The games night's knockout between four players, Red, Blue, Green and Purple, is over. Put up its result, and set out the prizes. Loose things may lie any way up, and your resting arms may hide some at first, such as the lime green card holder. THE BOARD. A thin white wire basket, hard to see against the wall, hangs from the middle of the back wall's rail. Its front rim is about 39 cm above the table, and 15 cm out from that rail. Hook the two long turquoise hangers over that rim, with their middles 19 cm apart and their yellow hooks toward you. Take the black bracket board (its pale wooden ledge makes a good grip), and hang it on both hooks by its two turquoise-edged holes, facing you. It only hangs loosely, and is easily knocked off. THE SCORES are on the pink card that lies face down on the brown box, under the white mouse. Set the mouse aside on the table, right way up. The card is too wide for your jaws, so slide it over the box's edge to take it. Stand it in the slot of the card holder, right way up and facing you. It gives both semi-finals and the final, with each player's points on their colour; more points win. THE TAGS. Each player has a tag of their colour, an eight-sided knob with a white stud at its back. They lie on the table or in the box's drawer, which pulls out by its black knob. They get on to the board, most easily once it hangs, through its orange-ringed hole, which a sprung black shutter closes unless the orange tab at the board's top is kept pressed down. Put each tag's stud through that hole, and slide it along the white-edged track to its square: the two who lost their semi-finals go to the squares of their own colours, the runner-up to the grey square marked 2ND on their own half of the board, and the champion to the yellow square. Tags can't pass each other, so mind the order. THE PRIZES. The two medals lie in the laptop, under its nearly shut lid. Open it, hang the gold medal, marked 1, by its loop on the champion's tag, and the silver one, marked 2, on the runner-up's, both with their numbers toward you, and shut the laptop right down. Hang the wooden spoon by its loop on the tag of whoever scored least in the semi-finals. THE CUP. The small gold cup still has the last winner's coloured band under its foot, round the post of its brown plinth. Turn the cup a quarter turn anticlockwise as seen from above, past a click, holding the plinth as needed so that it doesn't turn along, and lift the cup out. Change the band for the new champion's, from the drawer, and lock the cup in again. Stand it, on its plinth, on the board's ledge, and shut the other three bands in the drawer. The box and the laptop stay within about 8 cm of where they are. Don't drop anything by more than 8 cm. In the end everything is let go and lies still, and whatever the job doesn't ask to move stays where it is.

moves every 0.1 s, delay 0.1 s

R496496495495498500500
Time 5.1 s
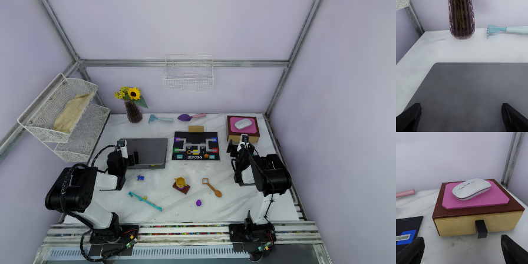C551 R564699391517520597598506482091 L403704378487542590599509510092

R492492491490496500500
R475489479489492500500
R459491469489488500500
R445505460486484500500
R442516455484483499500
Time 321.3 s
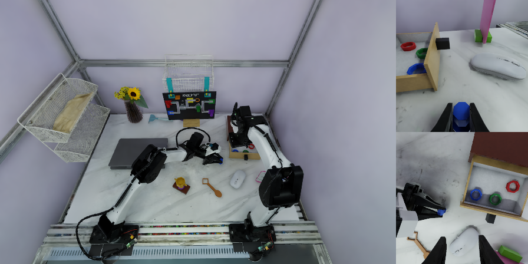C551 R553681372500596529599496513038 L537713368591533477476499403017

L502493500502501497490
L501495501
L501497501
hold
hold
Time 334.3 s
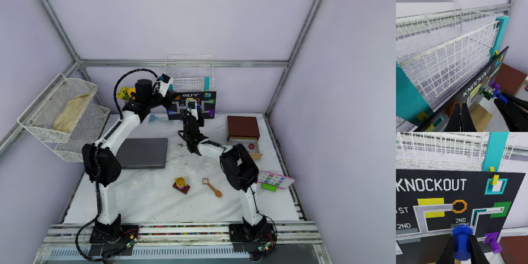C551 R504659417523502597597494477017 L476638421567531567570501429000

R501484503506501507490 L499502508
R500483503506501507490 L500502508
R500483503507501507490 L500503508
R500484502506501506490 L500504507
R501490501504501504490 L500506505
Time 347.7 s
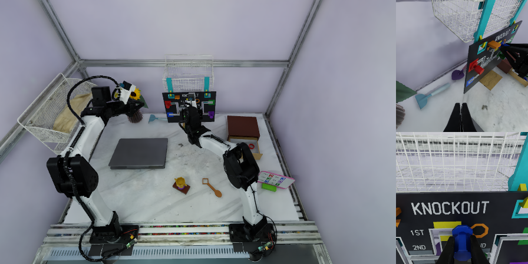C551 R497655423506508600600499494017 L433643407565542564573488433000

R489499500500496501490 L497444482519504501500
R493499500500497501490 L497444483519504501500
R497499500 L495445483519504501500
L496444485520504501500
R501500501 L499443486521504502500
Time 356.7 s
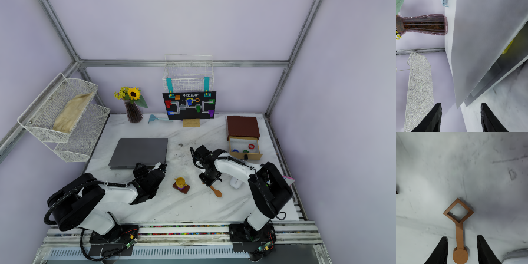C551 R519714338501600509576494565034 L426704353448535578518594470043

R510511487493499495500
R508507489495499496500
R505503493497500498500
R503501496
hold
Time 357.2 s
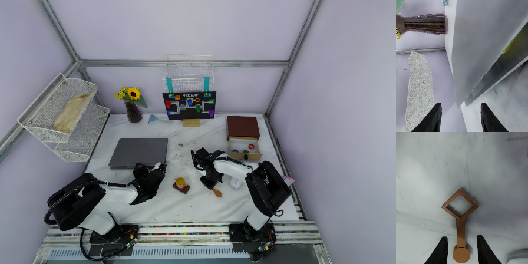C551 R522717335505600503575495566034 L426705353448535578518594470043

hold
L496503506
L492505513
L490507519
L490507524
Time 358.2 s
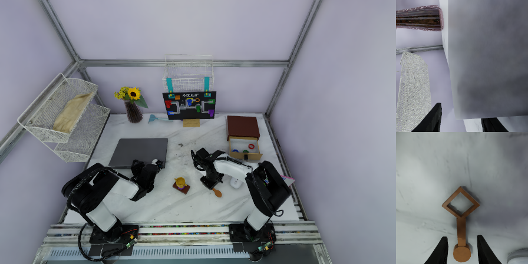C551 R522717335505600502575495566034 L419709361446534576515594469043

L505483509502505497500
L504478509501506497500
L503475509501506497500
L503475509500507498500
L504474511501507498500
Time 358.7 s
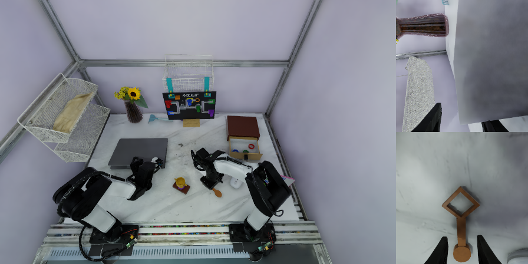C551 R522717335505600502575495566034 L420704363450535579514593467043

L504472513502507497500
L504470514502507497500
L505465518501508496500
L505461521500509495500
L505455527496511493500
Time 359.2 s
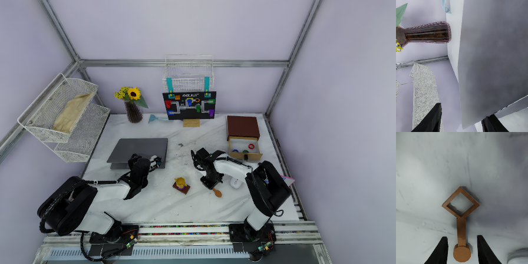C551 R522717335505600502575495566034 L419699364456538581511592463043

L506451531493513492500
L508451534490515491500
L510455533488517492500
L511462532485518492500
L512466533485519493500
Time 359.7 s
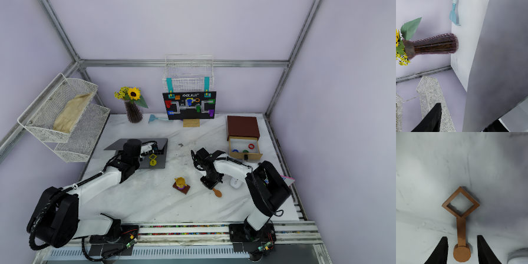C551 R522717335505600502575495566034 L419684376468551580513586451043

L513469535484519493500
L513472536484519493500
L513476534485518494500
L513480529487517494500
L513485522489515494500
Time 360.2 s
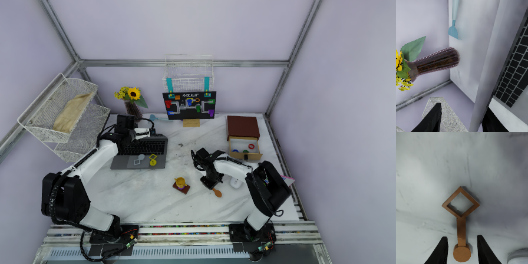C551 R522717335505600502575495566034 L419673392482569570506572431043

L512488513493512495500
L512489512495510495500
L510488512496508495500
L508487515496506495500
L507486514498505494500
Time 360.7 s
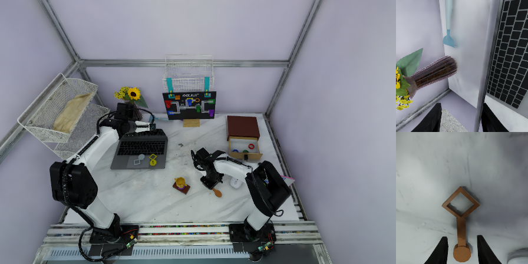C551 R522717335505600502575495566034 L421672396488576564501564423043

L507487513499504494500
L507487512499504494500
L507487513499504495500
L507486514500504495500
L507487510501504494500
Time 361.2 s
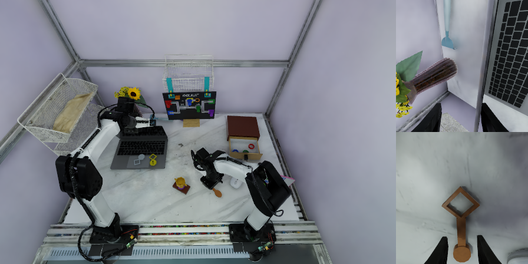C551 R522717335505600502575495566034 L421671400489580559500559419043

L506488508502503494500
L506488506503503494500
L506488506503503495500
L506488506503503495500
L505488506503502495500
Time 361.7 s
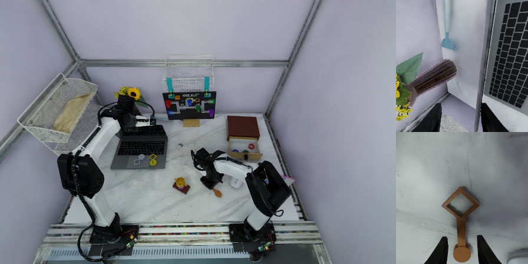C551 R522717335505600502575495566034 L421671401490581558500558419043

L505490506503502496500
L503491505503501497500
L502494504503501498500
L501496503
L500497502
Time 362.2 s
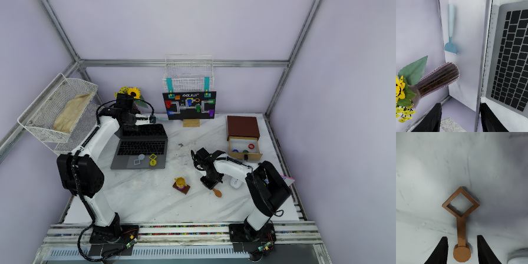C551 R522717335505600502575495566034 L422669402494580559500559420043

L500497502
L500497502
L500498501
hold
hold
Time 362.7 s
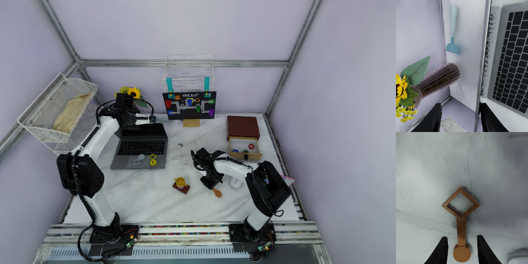C551 R522717335505600502575495566034 L423668403495579561501561421043

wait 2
L499501498
L500501498
L500501498
L500501498
L499501498
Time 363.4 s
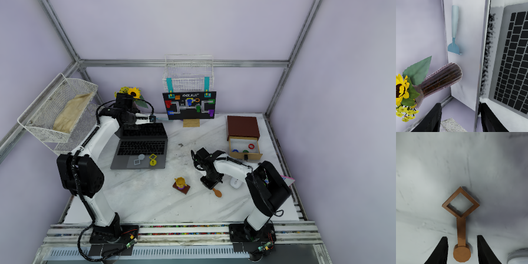C551 R522717335505600502575495566034 L423668403495579561501561421043

L499501497
L499501497
R500503500 L499501497
R500506500 L499501497
R500508499 L499501497
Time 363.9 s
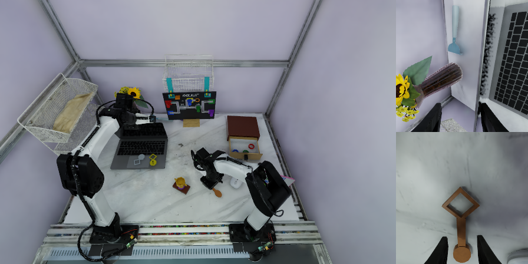C551 R522717335505600503575495566034 L423668403495579562501562421043

R500509499 L499501497
R499510500499500499494 L499501498
R499511500499500499494 L499501498
R499513500 L499502498
R500515498 L500502498
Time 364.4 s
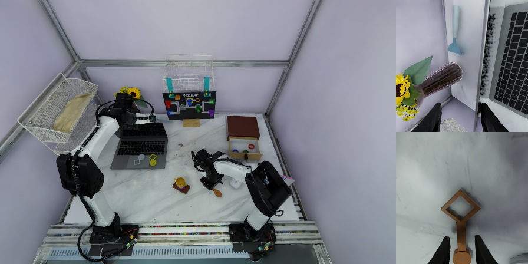C551 R522719335504600504575495566029 L423668403495579562501562421043

R501514498 L500502498
R501511498 L499502498
R500508498 L499501498
R500507498
R501508497
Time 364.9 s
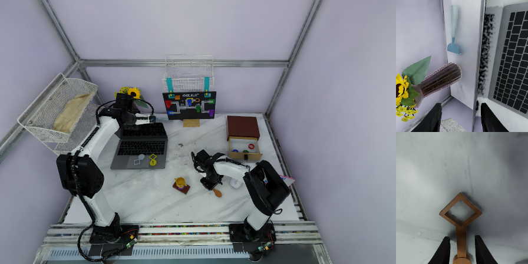C551 R522720335504600504575495566029 L422668402495579561501561421043

R501507497
R501506498
R500504498
R500502499
R500500500
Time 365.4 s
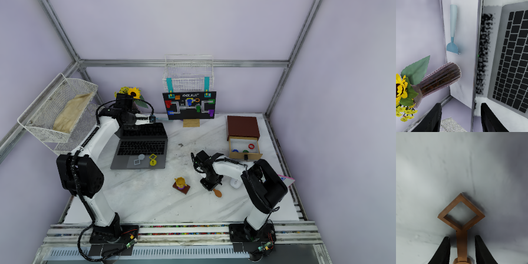C551 R522722335505600502575495566028 L422669402494579561500561421043

hold
R500499500
R500498500
R500497500
R500496500
R501495500
R501494500
R501493500
R501493500
R500493500
R501493500
R500493500500500500472
R499493502501500501472
R498493503502500501490
R498494503502500501490
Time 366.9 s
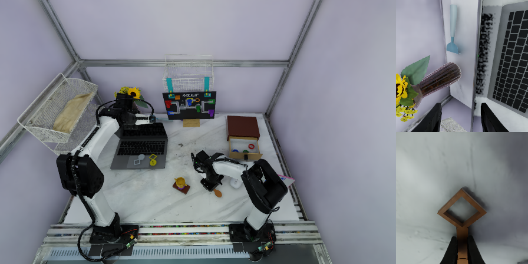C551 R523721334507600501575495566011 L422669402494579561500561421043

R498495503502500501490
R498497502
hold
hold
hold
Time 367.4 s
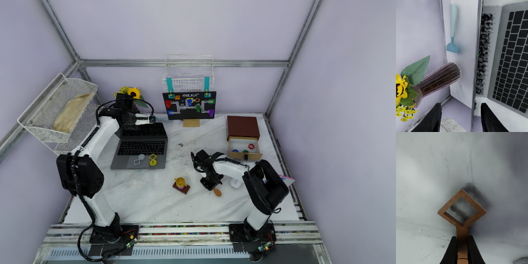C551 R522720334506600502575495566011 L422669402494579561500561421043

hold
R502486498499500499490 L500491488498496496500
R505472495497499498490 L501483474495491493500
R496453516506500503490 L503486458491477482500
R487443537515500508490 L505491448487465472500
R488445558529504514490 L508510443484458469505
R494452571538508518490 L510530442480456468505
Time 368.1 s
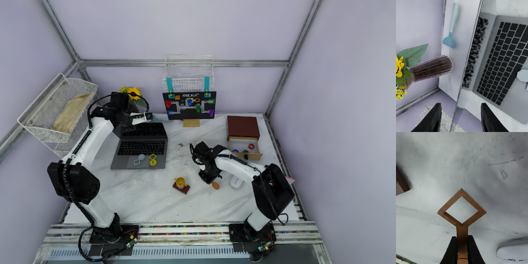C551 R518705341498599512576493565011 L421662392495583556527555421044

R502461577544512519490 L512547443477455470505
R502466583547513520490 L513552446477453471500
R502468585549515520490 L515552453478451474500
R502464587552516522490 L518550457480450476500
R504458584554518523490 L521553467480449480500
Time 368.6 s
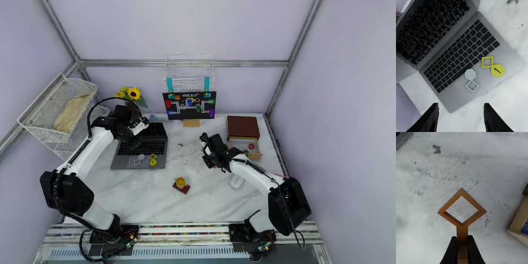C551 R520692369483576563589484543011 L425677370499595532583518447050

R506451582556519524490 L524558474478449483500
R509454578554520524490 L526561488478450487506
R513461573553522524490 L527568497476451490506
R515479569547522522490 L525568504478457494505
R515491566543521521490 L523559510483464496500
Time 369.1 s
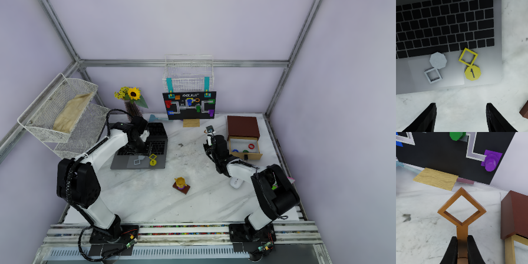C551 R521687394488532594598487517011 L434699365501600507600499499056

R512500562535518517490 L516544508489474498500
R509499557528514514490 L509537502492483500500
R508476546524510512490 L504526496493490500500
R509463536521507511490 L503520494494494501500
R510469521515505508490 L502517492494497501500
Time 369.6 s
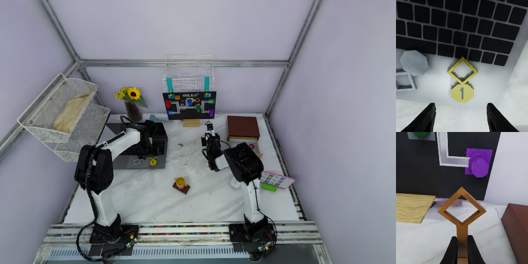C551 R521694413499510599600495501011 L438708369503600502598497520057

R509486510509504505490 L501516491494498501500
R508503503504503502490 L500516491493499501500
R507507502503502501490 L500516490493499501500
R507506501503502501490 L500515490493500501500
R507505501503502501490 L499510491495500501500
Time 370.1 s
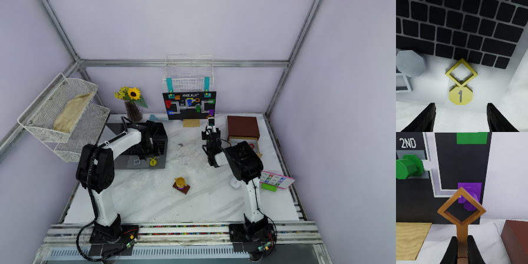C551 R522688417501502600600500499011 L438710368503600500597497522057

R506503501502502501490 L499505493497500501500
R505500501 L499501496
R503499500 L499500497
L499500498
R500502499
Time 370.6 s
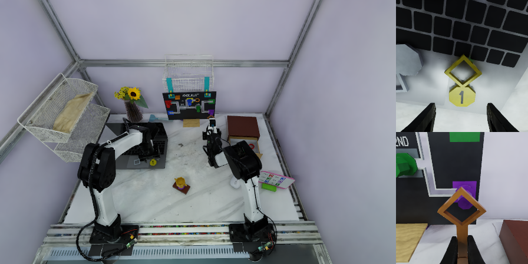C551 R524688417503499600600501497011 L438712367502600497597499523057

R500503499
R500504499
R500503500
R500503500
R500503499
R500503500
R500503500
R500503499
R500503500
R500503500
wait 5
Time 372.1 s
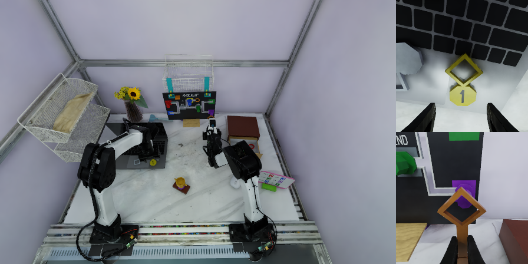C551 R524689417503500600600500497011 L438712366502600497597499523057

hold
R501500502
R502500505
R502500506
R501498509
R499494510
R498491511503499501490
R497489508503499501490
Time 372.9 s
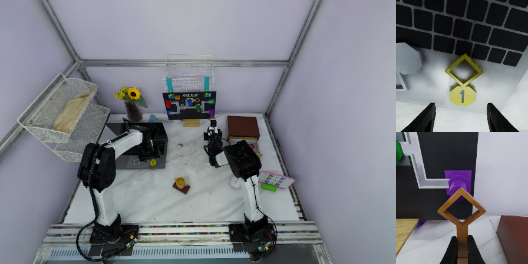C551 R526692419504502600600499496011 L438712366502600497597499523057

R496490506503498501490
R496490504503498501490
R496489504503499501490
R496489504503499501490
R496489504503499501490
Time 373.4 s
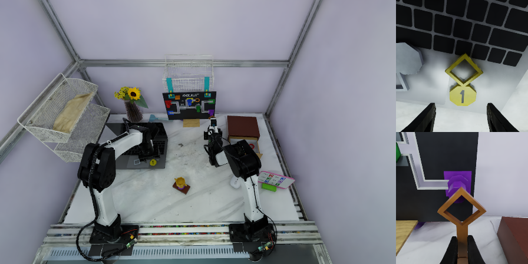C551 R526691420504501600600500496011 L438712366502600497597499523057

R497491504503499501490
R497494502
R498497501
hold
hold
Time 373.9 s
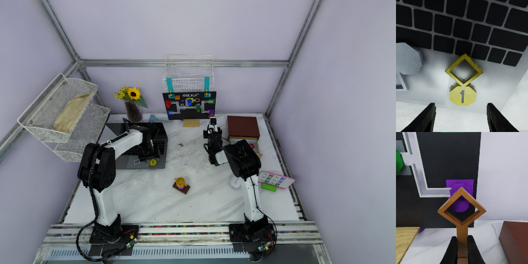C551 R525689421503500600600500497011 L438712366502600497597499523057

R500498500
R500498500
R500498500
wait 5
R500500503
R499500506
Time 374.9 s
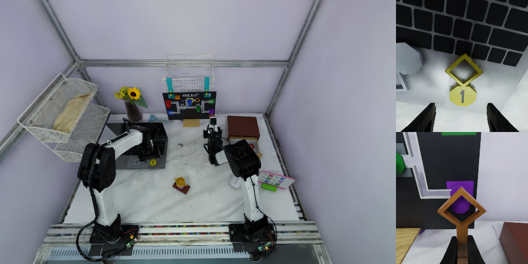C551 R525689421503499600600501497011 L438712366502600497597499523057

R500499507
R501501507
R501503508
R501505507
R501504509497500499490
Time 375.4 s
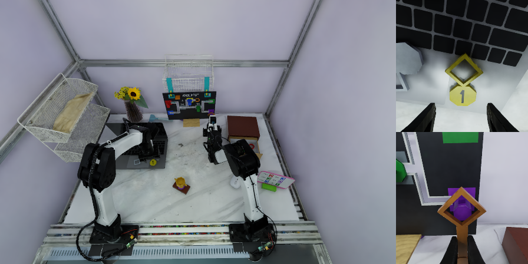C551 R524687423503496600600502497011 L438712366502600497597499523057

R500500500500500500490
hold
hold
hold
hold
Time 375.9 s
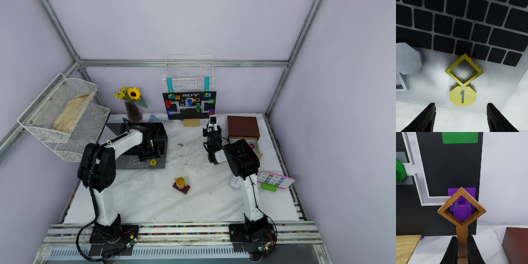C551 R524687423503496600600502497011 L438712366502600497597499523057

R501503499
R501506498
R502508497
R502508497
R502507497
R502507497
R502507497
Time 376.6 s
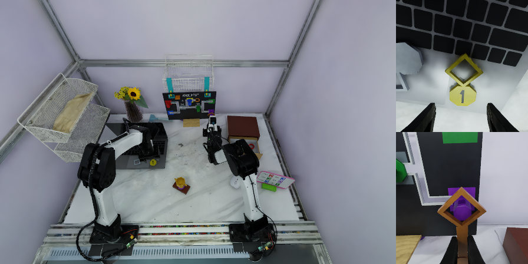C551 R524687423503495600600503497011 L438712366502600497597499523057

R502507497
R502507497
R502507497
R502506498
R501503499
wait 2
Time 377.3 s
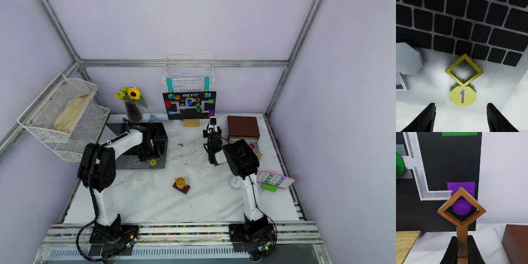C551 R525689422503496600600502497011 L438712366502600497597499523057

hold
R500500503
R500500506
R500500507
R499499509
R498496512
R497494511
R497494513
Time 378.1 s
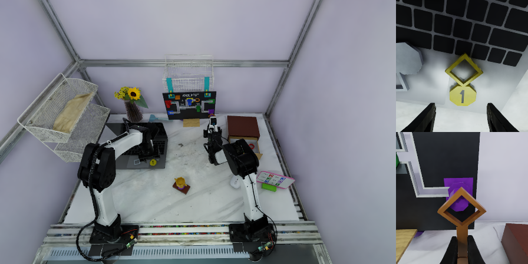C551 R525690423503497600600502497011 L438712366502600497597499523057

R500500500
hold
hold
hold
R500498501
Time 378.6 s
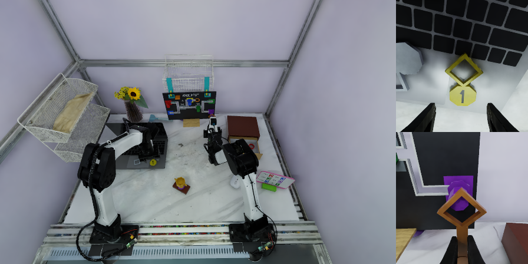C551 R525691423503497600600502497011 L438712366502600497597499523057

R500498501
R499496499
R499494497
R498492496
R497490495
R497488496
R498486497
R498485498
R498484498
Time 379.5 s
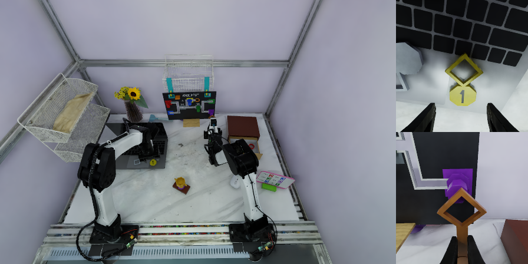C551 R526693422503499600600501497011 L438712366502600497597499523057

R498484498
R498484498
R498486499
R498490499
R498497499
hold
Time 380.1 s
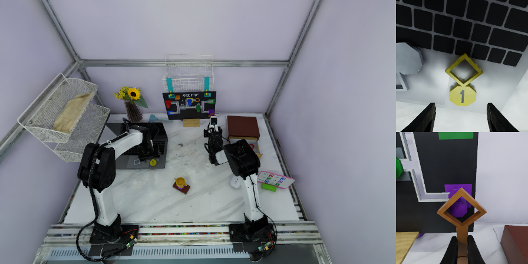C551 R525688422502496600600502498011 L438712366502600497597499523057

R500502500
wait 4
R499500500
R498500500
hold
hold
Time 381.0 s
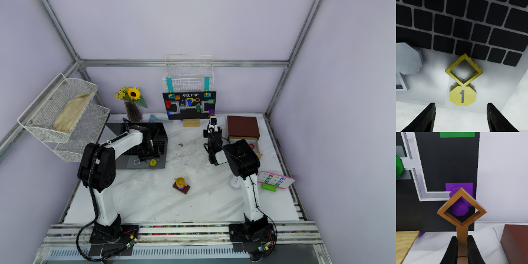C551 R525689422503497600600502497011 L438712366502600497597499523057

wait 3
R499499503
R499499506
R499499507
R499498510
R500499511
R500502511
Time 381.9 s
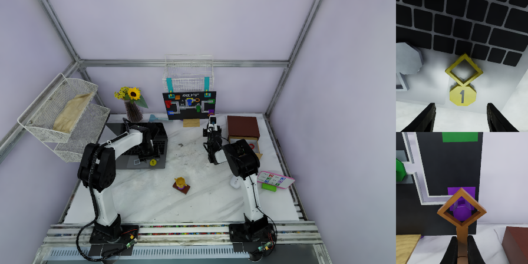C551 R524687423503496600600502497011 L438712366502600497597499523057

R500504512
R499504515
R500500500
R500500500500500500490
R500501499
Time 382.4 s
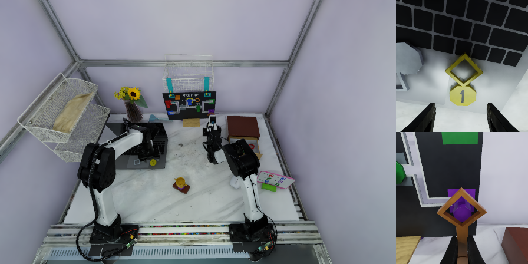C551 R524687423504496600600502496011 L438712366502600497597499523057

hold
R502500501
R503503499
R503506498
R503508496
R503507497
R502505498
R502504499
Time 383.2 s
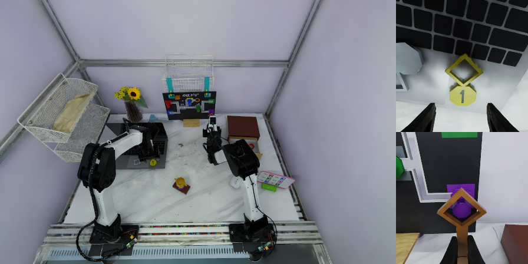C551 R525688422504497600600502496011 L438712366502600497597499523057

R501504499
R502504499
R502505499
R501505499
R501505500
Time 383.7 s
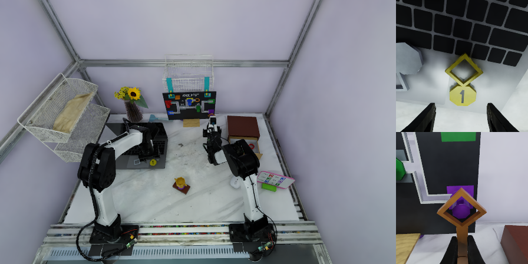C551 R525688422504496600600502496011 L438712366502600497597499523057

R500505500
R500506500
R501507500
R501506501
R501505501
